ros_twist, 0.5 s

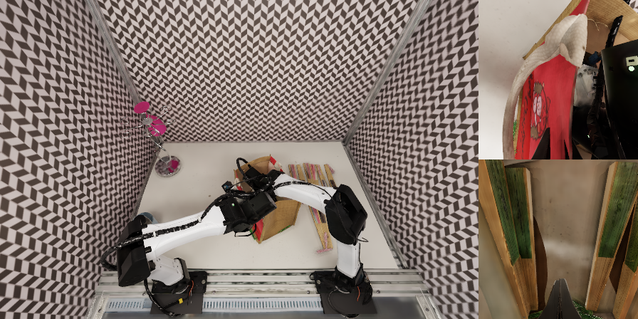R 281 -13 66, 12 7 -99, 41 -91 -1, 0. L 237 44 193, 69 -10 -71, 42 -75 52, 12. Camera -114 70 872, 64 1 -77, 0 -100 -1

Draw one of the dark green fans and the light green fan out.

right_twist: {linear: {x: -0.033, y: 0.064, z: -0.030}, angular: {x: 0.66, y: 0.31, z: 0.05}}
right_gripper: {position: 0.000}
left_twist: {linear: {x: 0.000, y: 0.000, z: 0.000}, angular: {x: 0.00, y: 0.00, z: 0.00}}
left_gripper: {position: 0.000}
